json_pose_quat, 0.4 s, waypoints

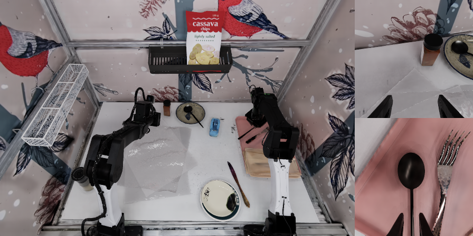R 525 -369 47, 13 -19 -97, -81 -59 1, 22. L 537 189 127, 80 -16 -58, -20 -98 0, 62. Camera -120 63 887, 64 0 -77, -1 -100 0
{"right": {"position": [0.525, -0.369, 0.047], "rotation": [0.055, 0.886, -0.449, 0.100], "gripper": 0.022}, "left": {"position": [0.537, 0.189, 0.127], "rotation": [0.047, 0.885, -0.090, 0.455], "gripper": 0.062}}

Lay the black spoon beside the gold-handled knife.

{"right": {"position": [0.518, -0.365, 0.028], "rotation": [0.055, 0.889, -0.444, 0.099]}, "left": {"rotation": [0.045, 0.886, -0.091, 0.452]}}
